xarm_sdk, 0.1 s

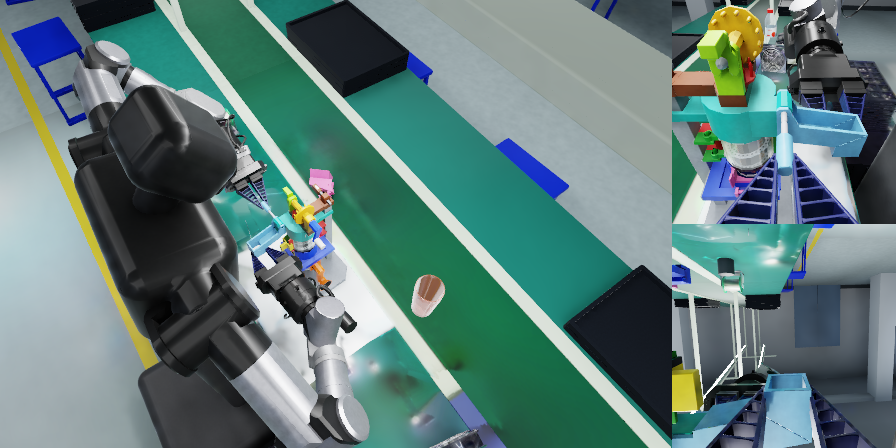R 160 26 233, -8 96 -26, -100 -8 1, 32. L 228 111 292, 6 -96 -26, -100 -7 2, 12. Camera 26 -536 1228, 29 45 -84, 83 -55 0
right.set_servo_cartesian([159.9, 25.8, 233.1, 177.8, 74.7, -87.8])
right.set_gripper_position(261)
left.set_servo_cartesian([228.4, 111.1, 292.5, 175.7, -74.7, -81.8])
left.set_gripper_position(102)

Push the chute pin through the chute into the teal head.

right.set_servo_cartesian([159.7, 25.9, 233.0, 177.8, 74.7, -87.9])
right.set_gripper_position(146)
left.set_servo_cartesian([227.6, 106.3, 293.4, 174.7, -74.8, -80.9])
left.set_gripper_position(0)
